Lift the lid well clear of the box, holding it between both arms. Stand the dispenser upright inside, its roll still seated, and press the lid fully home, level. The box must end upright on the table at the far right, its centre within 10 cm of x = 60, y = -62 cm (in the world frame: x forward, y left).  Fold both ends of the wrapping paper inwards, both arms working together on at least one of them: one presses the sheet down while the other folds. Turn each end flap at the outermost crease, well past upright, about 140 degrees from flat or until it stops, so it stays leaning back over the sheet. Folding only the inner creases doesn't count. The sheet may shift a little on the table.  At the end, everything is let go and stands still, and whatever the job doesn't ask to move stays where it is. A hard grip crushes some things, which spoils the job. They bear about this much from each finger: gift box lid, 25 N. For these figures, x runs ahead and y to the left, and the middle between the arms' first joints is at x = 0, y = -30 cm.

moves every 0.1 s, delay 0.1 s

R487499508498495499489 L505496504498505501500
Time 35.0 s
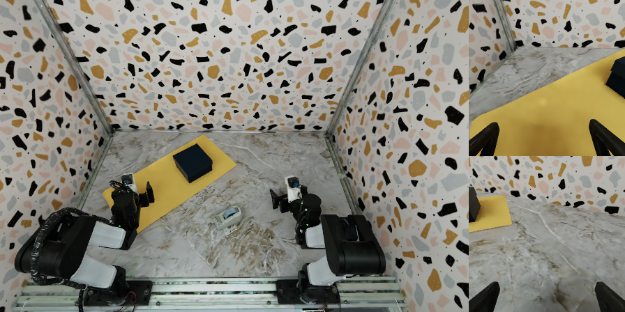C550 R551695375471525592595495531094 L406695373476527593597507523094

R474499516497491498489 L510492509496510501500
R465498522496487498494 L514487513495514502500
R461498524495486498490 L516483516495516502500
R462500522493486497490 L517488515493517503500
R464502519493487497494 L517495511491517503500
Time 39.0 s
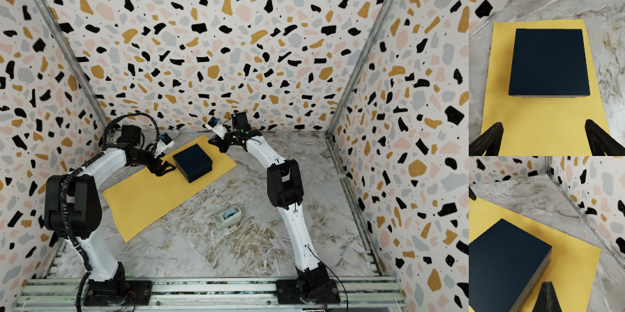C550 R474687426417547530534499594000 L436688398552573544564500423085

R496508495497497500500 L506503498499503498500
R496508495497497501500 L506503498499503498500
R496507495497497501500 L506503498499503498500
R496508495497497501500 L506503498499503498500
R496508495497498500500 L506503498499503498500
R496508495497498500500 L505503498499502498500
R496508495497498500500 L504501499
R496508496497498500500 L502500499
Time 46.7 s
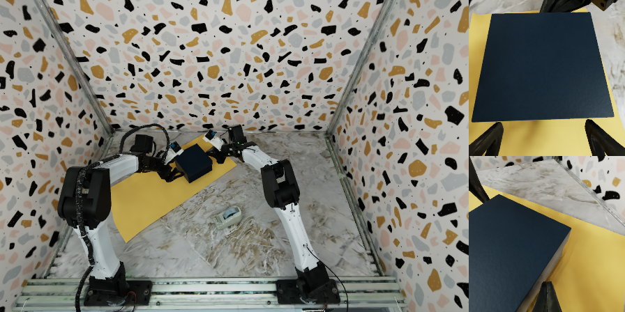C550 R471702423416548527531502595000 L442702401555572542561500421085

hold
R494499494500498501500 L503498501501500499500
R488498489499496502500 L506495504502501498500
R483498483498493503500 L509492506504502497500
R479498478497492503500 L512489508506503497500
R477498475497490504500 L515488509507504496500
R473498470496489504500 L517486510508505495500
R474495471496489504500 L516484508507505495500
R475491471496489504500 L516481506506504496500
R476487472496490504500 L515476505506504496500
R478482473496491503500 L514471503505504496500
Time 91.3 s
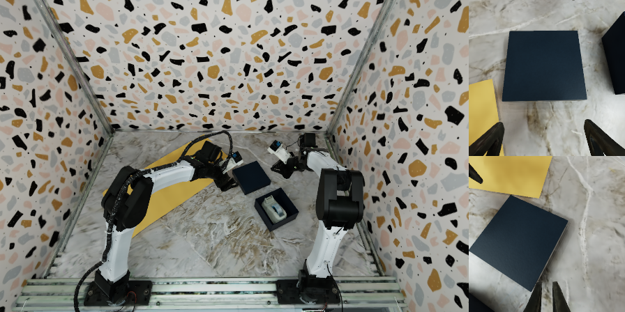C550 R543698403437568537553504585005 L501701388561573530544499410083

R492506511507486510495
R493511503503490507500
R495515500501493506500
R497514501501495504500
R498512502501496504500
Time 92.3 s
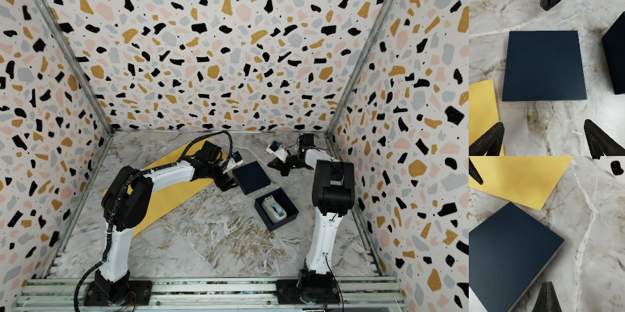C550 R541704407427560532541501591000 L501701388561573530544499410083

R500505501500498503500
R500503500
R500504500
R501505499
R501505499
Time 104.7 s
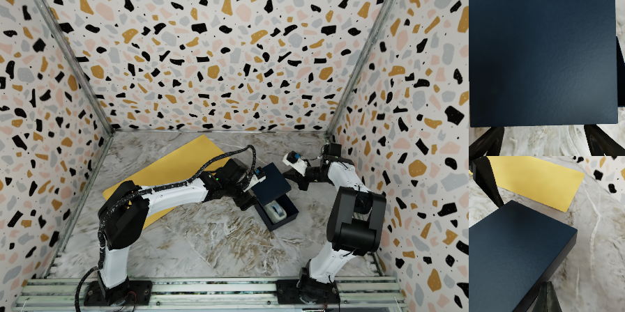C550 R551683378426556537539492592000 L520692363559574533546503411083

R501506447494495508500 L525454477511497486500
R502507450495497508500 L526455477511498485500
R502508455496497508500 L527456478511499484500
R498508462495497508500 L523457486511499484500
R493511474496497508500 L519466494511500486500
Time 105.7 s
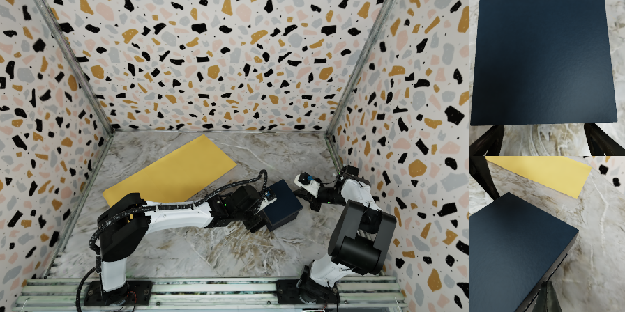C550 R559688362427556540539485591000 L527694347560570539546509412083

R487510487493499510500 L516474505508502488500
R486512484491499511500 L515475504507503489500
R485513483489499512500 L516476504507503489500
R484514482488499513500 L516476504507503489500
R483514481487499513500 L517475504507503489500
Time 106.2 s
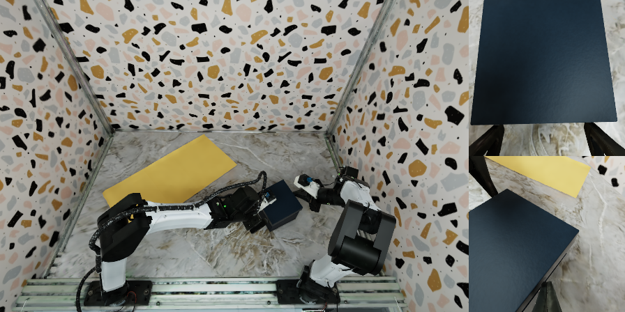C550 R559689363428556541539484591000 L527695347561569539546510412083

R483513481487499513500 L517474505507503489500
R484511482488499512500 L517473505507503489500
R484510482488499512500 L517472505507503488500
R484510482488499512500 L517472505507502488500
R484510482488499512500 L517472505507503488500
R484510482488499512500 L517472505507503488500
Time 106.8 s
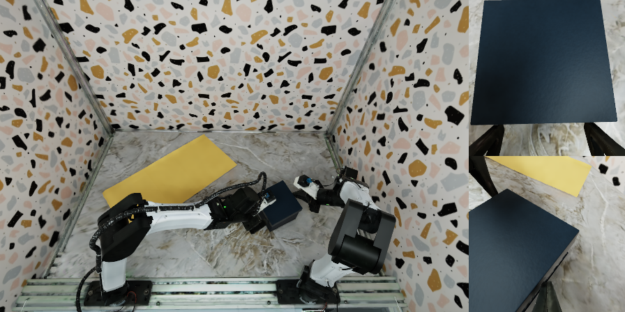C550 R558690362427555541539485591000 L527696347561569539546510412083

R485508483489499512500 L518470506507502488500
R486505484490499511500 L519468507508502488500
R486505484490499510500 L519468507508502487500
R486505484490498510500 L519468507508502487500
R486505484490498510500 L519468507508502487500
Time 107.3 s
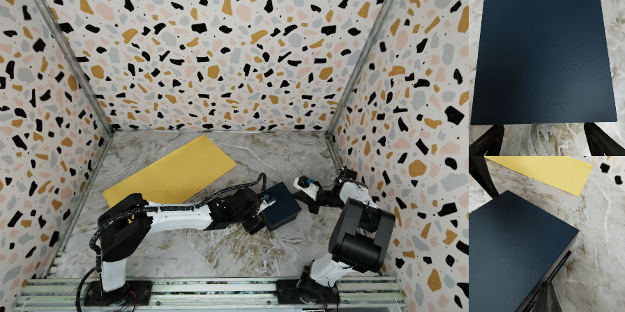C550 R558691362426555540539487591000 L527697347561570539545510411083

R488507488494499506500 L517467506509502486500
R490508491497499502500 L516465506511502484500
R492509494501500499500 L515463506513502482500
R495508498505500495500 L514459506514502481500
R495514497502500497500 L513470505512503484500
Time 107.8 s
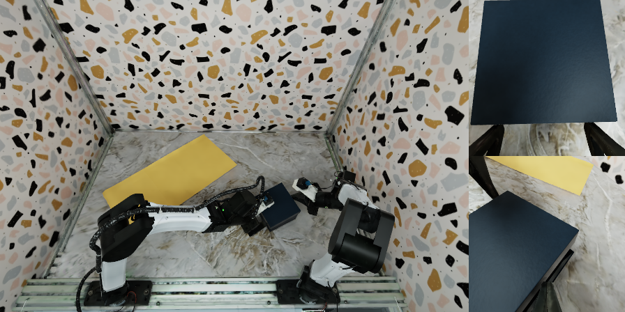C550 R557693362427555541540485590000 L526699346562568540546511412083

R495522495497500500500 L512482503509503488500
R495523493493500502500 L512486502507503491500
R493517498493499502500 L510485505504504492500
R492511502493499502500 L507485508503504492500
R490510502491499501500 L506484511502504492500
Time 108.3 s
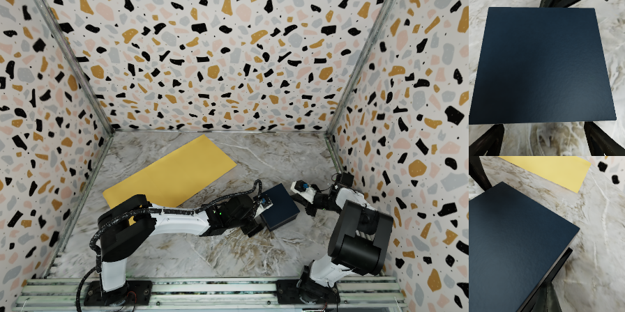C550 R558696363429555544540480589000 L526700347565564542546512412083

R488509502490499501500 L507484510501505491500
R488510497486499501500 L508483509497505491500
R489511492483499501500 L509482508495504490500
R490509491483498502500 L511481509495503490500
R492507492485498502500 L512480510495502491500
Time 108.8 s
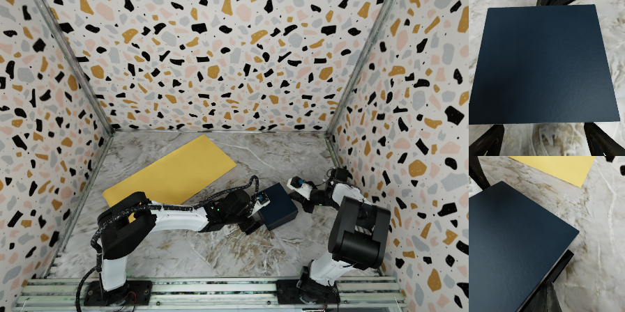C550 R556697365431561538539487591000 L525702348566566536544504411083

R496504494489498504500 L516478512498501492500
R499503496493498506500 L518477513501500494500
R502504496494498507500 L520476513503500495500
R503505496495498508500 L521476513504500496500
R500506494494498511500 L518477512504500497500
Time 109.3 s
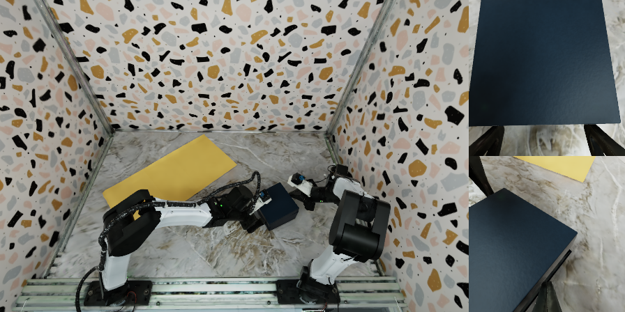C550 R558698367430561536539491592000 L527703350565569532544500410083

R497508492493498513500 L515479511503500499500
R494509490492499512500 L515477511503500498500
R493507490492499511500 L516475512504500497500
R493505490492499510500 L517473513505500495500
R492506490491499511500 L519471513506500493500
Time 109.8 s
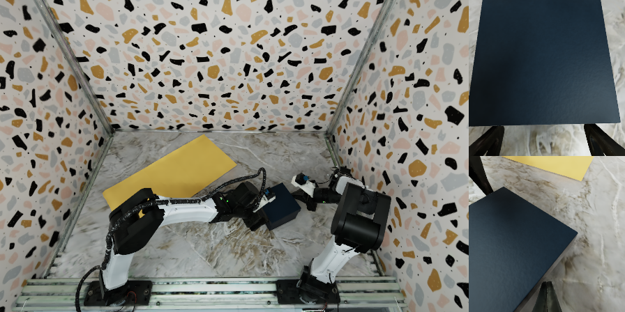C550 R559700367426558534539496592000 L528703350561574529544499410083

R492506489491499511500 L519471513507500492500
R491504489492499509500 L518471513507500491500
R491501489493499508500 L518471513508500491500
R491500489493499508500 L518471513508500490500
R491500488493499508500 L518471513508500490500
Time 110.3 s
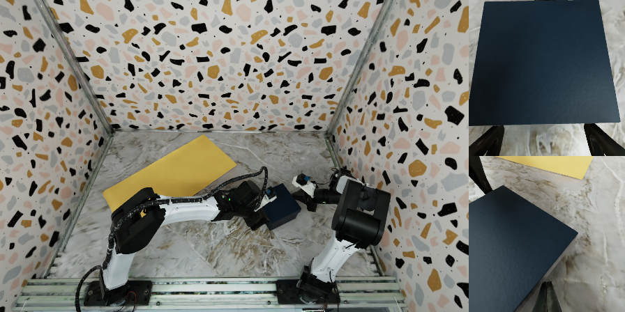C550 R560702368425557533539498592000 L529703351560575529544499410083

R491500489493499508500 L518471513508500490500
R491500489493499508500 L518471513508500490500
R491500489493499508500 L518471513508500490500
R491501489493499508500 L518471513508500490500
R491501489493499508500 L518471513508500490500
R491501489493499507500 L518471513508500490500
R491501489493499507500 L518471513508500490500
R491501489493499507500 L518471513508500490500
R491501489493499507500 L518471513508500490500
R491501489493499507500 L518471513508500490500
R491501489493500507500 L518470513508500490500
R492500489493500506500 L518469513508500490500
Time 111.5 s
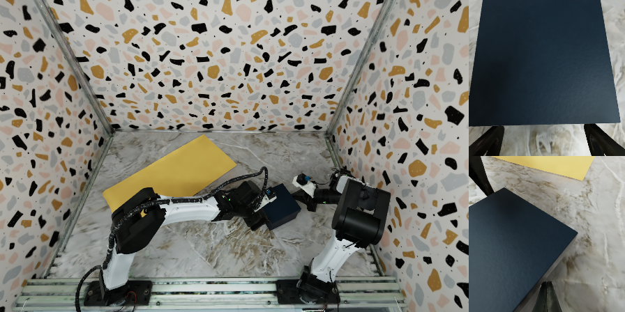C550 R560702368424556533539499592000 L529703350559575529544499410083

R492500489494500506500 L518469513508500489500
R492500489494500506500 L519468513508500489500
R496501493497500501500 L515468511508500489500
R501501497501501495500 L512467509508500488500
R504501500503501493500 L507474506507500490500
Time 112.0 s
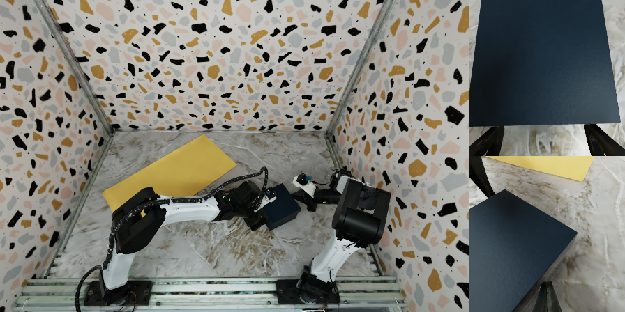C550 R559702368423555533539499592000 L529703350559575529544499410083

R506500502505501490500 L502482503505500492500
R515503507503501492500 L494482499505500493500
R523505511501501494500 L486482495504500494500
R522490511500501494500 L486480495503500496500
R518476509501501493500 L491477498503500495500
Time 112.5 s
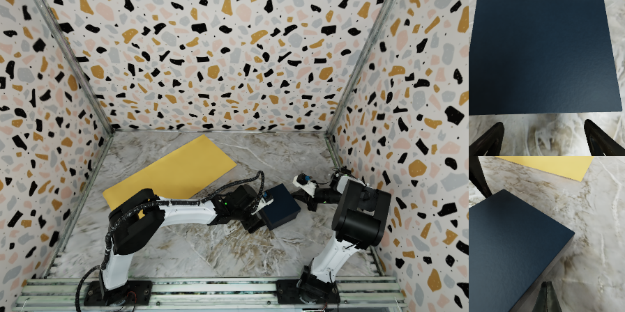C550 R562701369425556534539497592000 L525705348560574529544500410083

R510463503501501492500 L496477501504500495500
R508469500501501492500 L495482501503500496500
R495480491499502488500 L495484501503500497500
R484495483495502484500 L496484502503499497500
R482502482494503484500 L497483502503499497500
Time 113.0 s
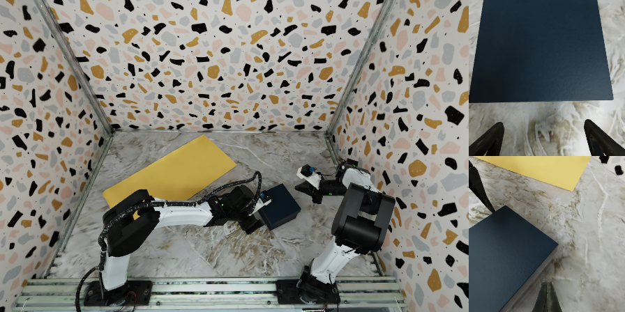C550 R559690367427560532538496592000 L525704348562573530544500410083

R482505484494505482500 L498483501503497497500
R485508487495507481500 L499484500503495497500
R491508492496507482500 L499485499503495497500
R500511500499507485500 L499493497503492498500
R509515508501508488500 L499500497503488498500
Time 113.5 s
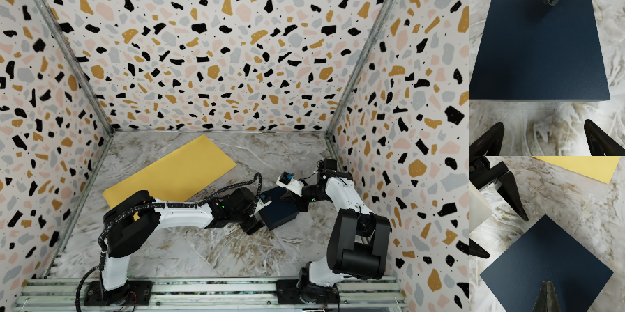C550 R546690357435572524535500594000 L525704347561572533547501412083

R514525508500507490500 L501503495504482497500
R515527508499506491500 L502504495504478497500
R515525508499504491500 L505502496505473495500
R515524507499504491500 L505502499505470495500
R515521506500504490500 L502504500506468496500
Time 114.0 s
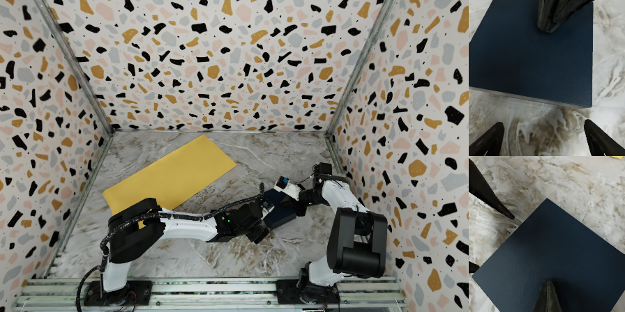C550 R547698356439576521539506592000 L528707341553569548565503424083

R516524504499504489500 L500503501506467497500
R516524504499503489500 L499501504506468497500
R516523503499503489500 L498502505506469497500
R514517507502503491500 L500504509505475499500
R512511510504502492500 L502505512504479500500
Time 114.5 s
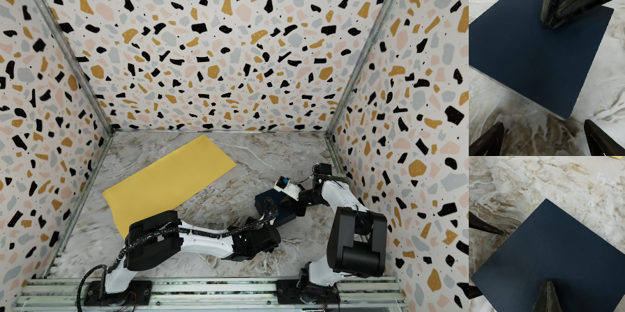C550 R547698356438575522539506592000 L534710338539564567586502448083

R511503514508502493500 L504505517503486502500
R510495519511502494500 L506505520502491503500
R510481517510502494500 L503504517502495504500
R509466513508502495500 L502503512501497504500
R508467511507502495500 L496502511501497504500
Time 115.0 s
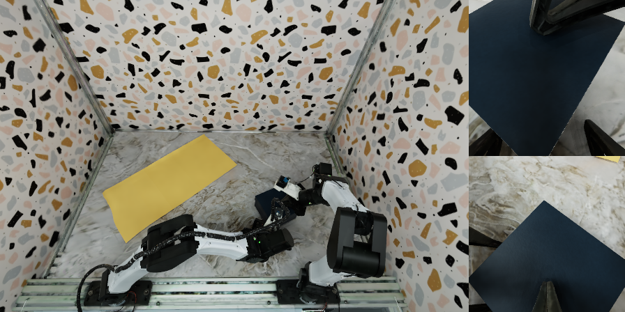C550 R547695357438575523539504592000 L540712341534562570590502456083

R516475504505508494514 L494500510501497504500
R523488494500514493508 L492500510501497504500
R530495492500521493510 L492500509501497504500
R536500494501526492500 L492501509501497503500
R537504494501528492510 L492501509501497503500
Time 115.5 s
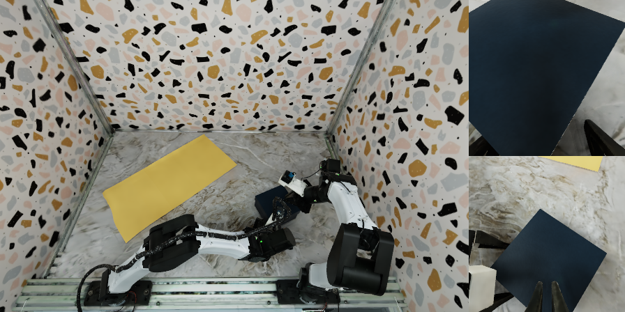C550 R551688354443576532551502586012 L541712341533563570590502456083

R538504497501529492508 L492501509501497503500
R540503499502529492512 L492501509501497503500
R541502499502530491508 L493501508501497503500
R541502498502530491511 L493501508501498503500
R541501497501530491508 L493500508501498503500
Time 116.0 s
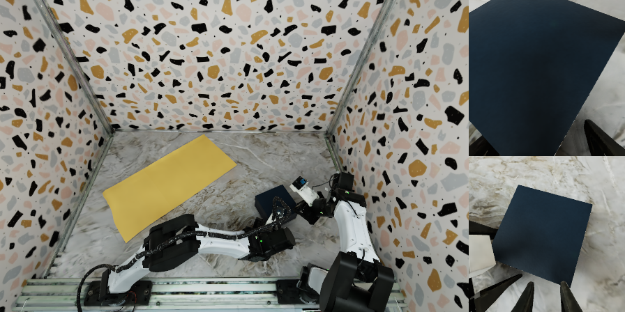C550 R560689348456579543573505568027 L540712342533563570590502456083

R542502495501530492512 L494500506502498503500
R542502494500530492508 L495500505502498503500
R540504491499530492512 L495500505502498502500
R538503490498528492508 L495500505501498502500
R532503493499523493500 L495499505
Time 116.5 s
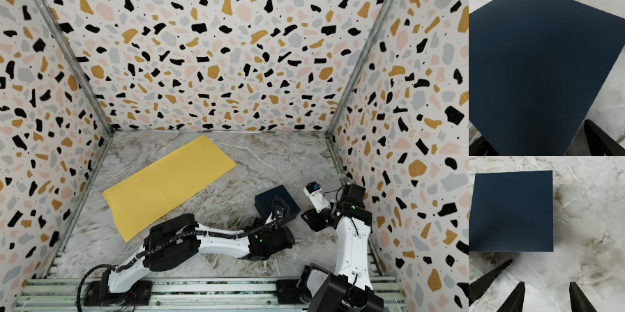C550 R570691342475582551592505538047 L540712342532563571590503457083

R531502495499521493507 L495499505
R529502496500519492507 L496499505
R529501496500518492500 L495499505501499502500
R527500498501515492500 L495499505501499502500
R526499499501514492505 L495499504
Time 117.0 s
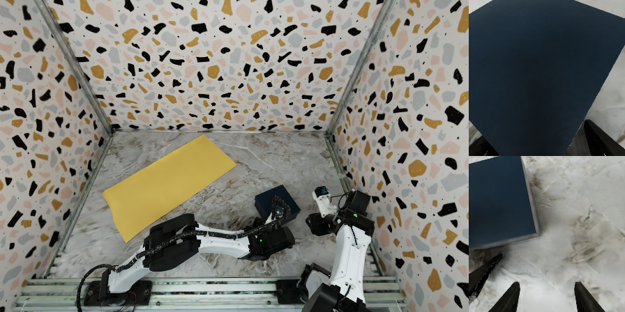C550 R575692338484584552598505521054 L540712342532563571590503457083

R525499500501513492505 L496499504
R524499499501513492500 L496499504
R523499500501512492500 L496499504502498501500
R522499500501511493500 L496499503
R520499502501509493500 L496500503
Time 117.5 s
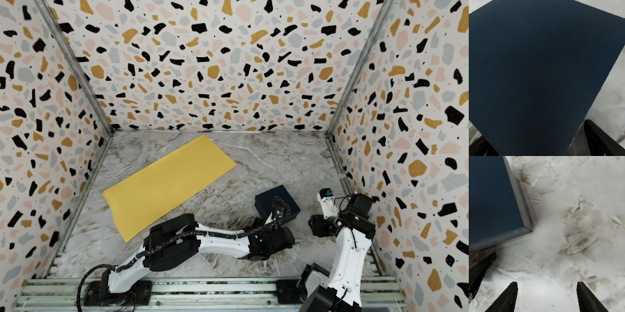C550 R577693337489585551599506512058 L540712342532563571590503457083

R518498503501507493500 L496500502502498500500
R516498504502505493500 L497500501
R515497505502504493500 L497500501
R515497505502504493500 L496501501
R515496506503504493500 L495501502
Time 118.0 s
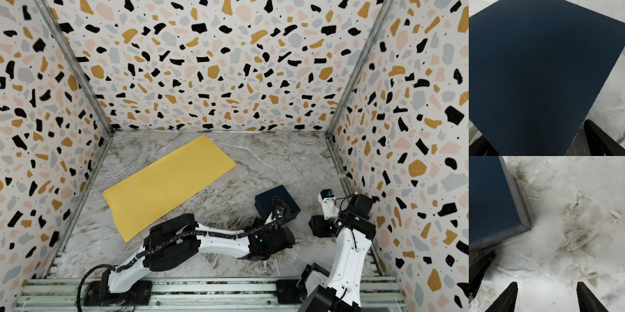C550 R577693336489586550599507511058 L540712342532562571590502457083

R516496506503504492500 L495501502
R516495506504504492500 L495501502
R516495506503504492500 L495501502
R517496506503504492500 L495501502
R516496507503504492500 L495501502
R517495507504504492500 L496502501
